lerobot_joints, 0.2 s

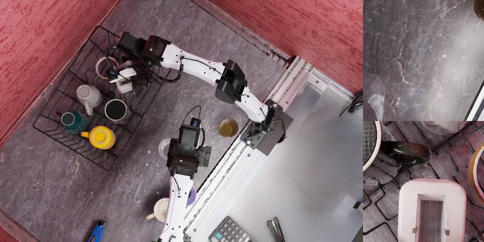R joints 14 127 124 -67 -22 -44, 479 -125 160, 23 42 -88, 88 -48 0, 74. L joints -63 102 90 -62 6 2, 158 -52 150, 2 -28 -96, -92 -39 9, 94. Camera 138 38 1352, 9 -12 -99, -80 -60 0
{"right_j1.pos": 13.6, "right_j2.pos": 127.2, "right_j3.pos": 124.4, "right_j4.pos": -66.5, "right_j5.pos": -21.7, "right_j6.pos": -44.0, "right_grip.pos": 79, "left_j1.pos": -63.3, "left_j2.pos": 102.2, "left_j3.pos": 89.9, "left_j4.pos": -62.4, "left_j5.pos": 5.9, "left_j6.pos": 2.0, "left_grip.pos": 99}

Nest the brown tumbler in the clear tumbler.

{"right_j1.pos": 11.2, "right_j2.pos": 120.7, "right_j3.pos": 123.5, "right_j4.pos": -71.4, "right_j5.pos": -21.2, "right_j6.pos": -41.2, "right_grip.pos": 80, "left_j1.pos": -67.4, "left_j2.pos": 106.5, "left_j3.pos": 96.2, "left_j4.pos": -63.3, "left_j5.pos": 3.6, "left_j6.pos": -2.1, "left_grip.pos": 100}
